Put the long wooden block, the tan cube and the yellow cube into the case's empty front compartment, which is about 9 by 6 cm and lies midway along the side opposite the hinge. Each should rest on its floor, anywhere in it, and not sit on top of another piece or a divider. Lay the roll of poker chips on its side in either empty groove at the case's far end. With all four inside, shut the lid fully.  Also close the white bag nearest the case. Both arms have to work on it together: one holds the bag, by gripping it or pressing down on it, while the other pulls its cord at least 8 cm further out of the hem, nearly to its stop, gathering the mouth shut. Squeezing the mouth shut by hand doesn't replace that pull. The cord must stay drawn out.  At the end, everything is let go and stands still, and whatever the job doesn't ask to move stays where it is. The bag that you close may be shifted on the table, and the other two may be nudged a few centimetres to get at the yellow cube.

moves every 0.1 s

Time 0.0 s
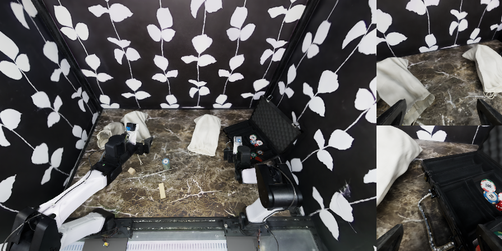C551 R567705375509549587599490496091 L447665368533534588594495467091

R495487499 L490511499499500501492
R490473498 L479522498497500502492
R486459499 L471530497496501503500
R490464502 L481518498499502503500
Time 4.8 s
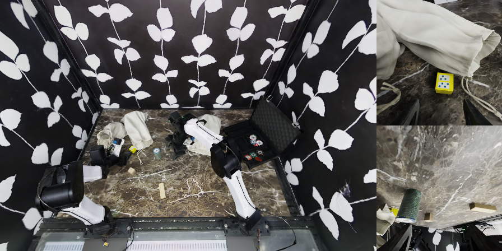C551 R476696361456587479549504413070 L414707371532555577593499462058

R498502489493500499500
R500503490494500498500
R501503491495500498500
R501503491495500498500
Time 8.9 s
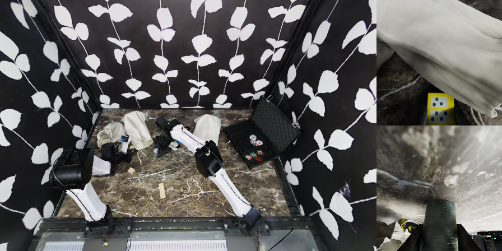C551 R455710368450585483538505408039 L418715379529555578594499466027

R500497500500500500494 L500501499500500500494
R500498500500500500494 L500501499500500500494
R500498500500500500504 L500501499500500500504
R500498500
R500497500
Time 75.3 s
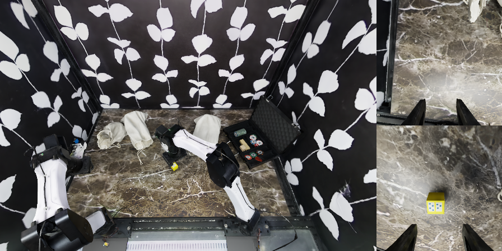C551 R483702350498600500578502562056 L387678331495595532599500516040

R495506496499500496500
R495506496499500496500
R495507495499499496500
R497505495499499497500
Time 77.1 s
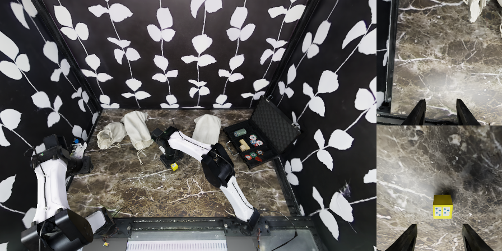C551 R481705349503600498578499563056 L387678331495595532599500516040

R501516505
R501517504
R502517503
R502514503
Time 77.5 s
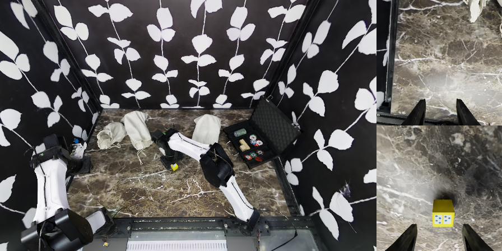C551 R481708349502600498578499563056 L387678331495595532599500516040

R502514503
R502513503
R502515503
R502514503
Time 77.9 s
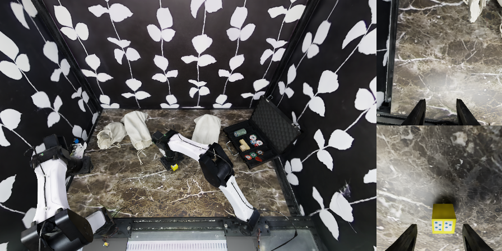C551 R481711349502600498578499563056 L387678331495595532599500516040

R502512502
R503509502
R503507502500500500495
R503506502500500500495
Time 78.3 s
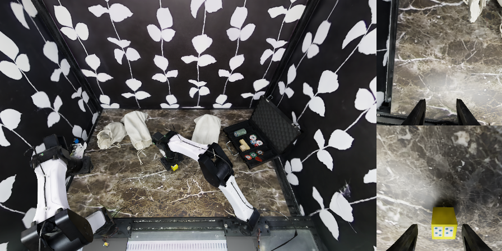C551 R480712349502600498578499563053 L387678331495595532599500516040

R503505502500500500490
R503505502500500500490
R503504502500500500490
R502503502500500500490
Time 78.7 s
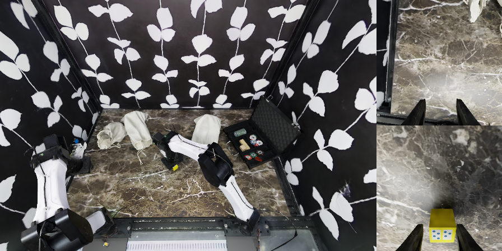C551 R481713349502600498578499563039 L387678331495595532599500516040

R501501501500500500490
R500500500500500500490
R500500499500500500490
R500500499500500500490
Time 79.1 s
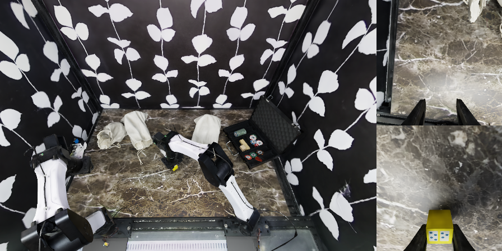C551 R481713350502600498578499563029 L387678331495595532599500516040

R500500499500500500490
R500500499500500500495
R500500499500500500495
R500500499500500500495
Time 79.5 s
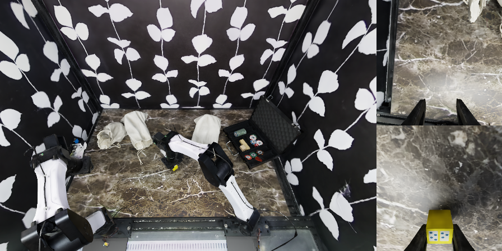C551 R481713350502600498578499563028 L387678331495595532599500516040

R500500499500500500505
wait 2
R505478501
R509456502
R521453507
R531453513502501502500
R541460514502502502500
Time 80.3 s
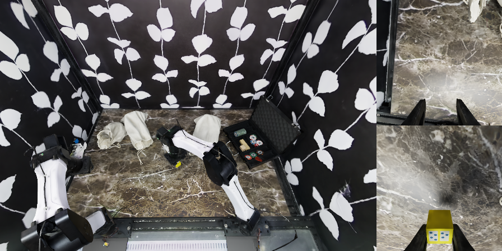C551 R487706352502600498579499562028 L387678331495595532599500516040

R533470509
R531476508501501501500
R532479509501501501500
R538477509501501501500
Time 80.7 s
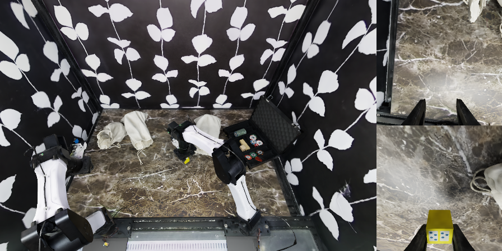C551 R497703355503600497581499559028 L387678331495595532599500516040

R529476509502501502500
R530475511503501502500
R532476510502501502500
R537477510
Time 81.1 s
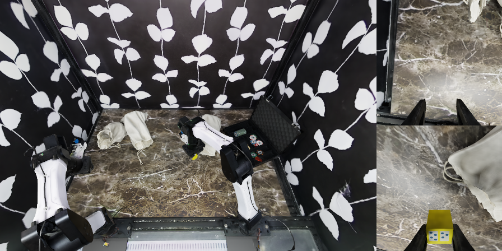C551 R508700359503600497583499556028 L387678331495595532599500516040

R530478509502500502500
R530478509502501502500
R532479509
R537479510502501502500
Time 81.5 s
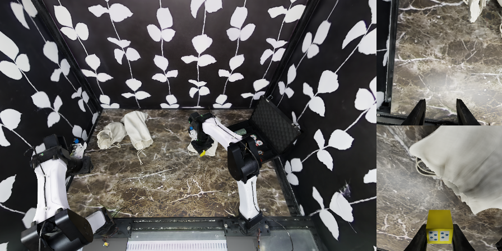C551 R520698364503600497585499553028 L387678331495595532599500516040

R530480508
R530481509502501502500
R531482511
R535483513501500502500
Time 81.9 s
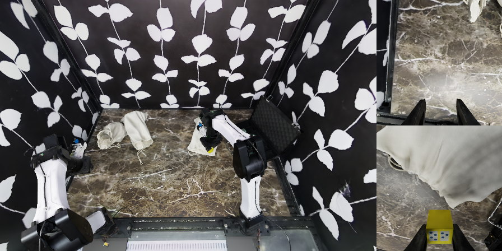C551 R532697368503600497586500551028 L387678331495595532599500516040

R528483511
R528485514502501502500
R527487517503500502500
R532490520502500501500
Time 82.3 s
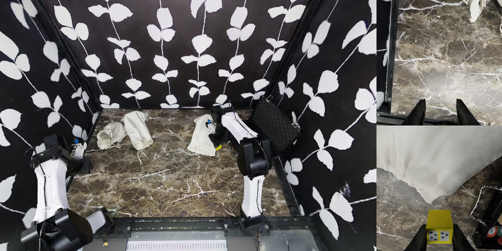C551 R542695373502600498588499548028 L387678331495595532599500516040

R526492517
R527496517500501501500
R528498517
R532498521500501502500
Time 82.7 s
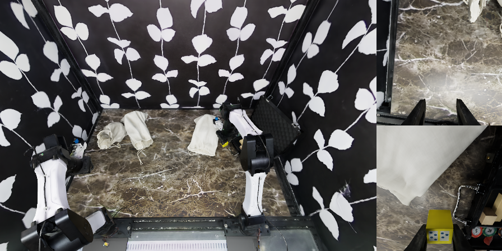C551 R553696379502600498589499545028 L387678331495595532599500516040

R526497517
R527498516501501501500
R527499516500500501500
R529500519501501501500
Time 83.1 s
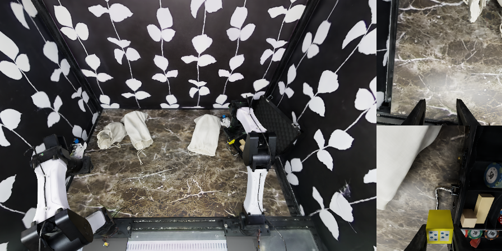C551 R563698384502600498591499542029 L387678331495595532599500516040

R525500516
R523501511
R518501510500500501500
R515501510
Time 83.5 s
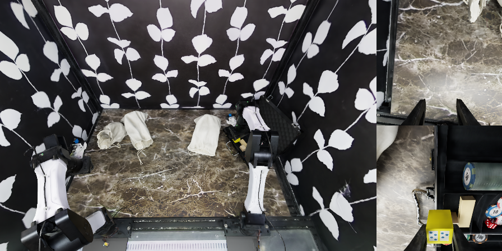C551 R571701388502600498592499540029 L387678331495595532599500516040

R512501509
R511499507
R510498507
R508497506
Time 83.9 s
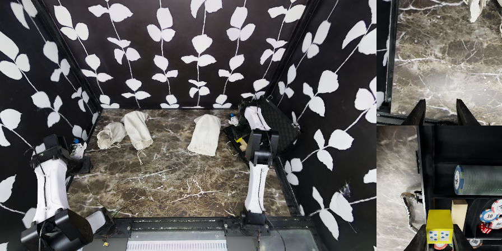C551 R575703390502600498592499540029 L387678331495595532599500516040

R507497506501500501500
R507497505
R507497506
R505496506
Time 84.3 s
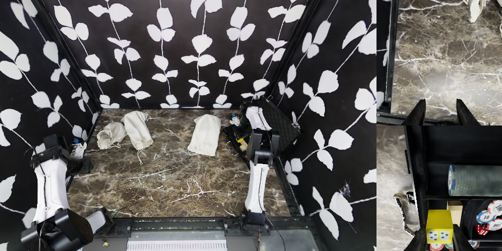C551 R577704391502600497592499540029 L387678331495595532599500516040

R503495505
R501494504
R500494503
R500494503
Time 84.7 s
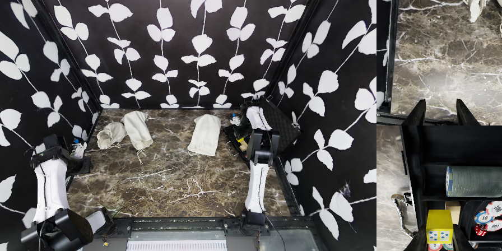C551 R578704391502600498592499540029 L387678331495595532599500516040

R500494503
R500495502
R499497500
R499500499
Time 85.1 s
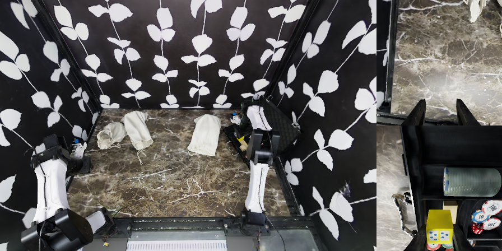C551 R578703392502600499592499540029 L387678331495595532599500516040

hold
hold
hold
hold
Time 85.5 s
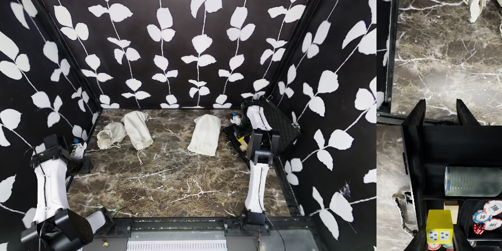C551 R578703392501600498592499540029 L387678331495595532599500516040

hold
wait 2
R501502497
R503504494
R503511494
